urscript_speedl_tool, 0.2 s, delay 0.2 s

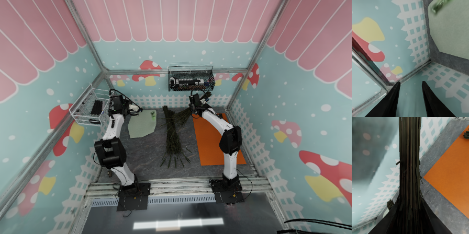R 166 655 674, 10 61 79, 61 59 -53, 38. L -354 609 645, -10 49 87, -26 83 -49, 43. Camera 884, 1 76 65, 100 -2 0

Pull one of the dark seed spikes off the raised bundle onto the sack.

speedl(in_tool([-0.050, -0.017, 0.040, 0.10, 0.47, 0.54]), a=5) # right
rq_move(255) # right
speedl(in_tool([0.000, 0.000, 0.000, 0.00, 0.00, 0.00]), a=5) # left
rq_move(139) # left
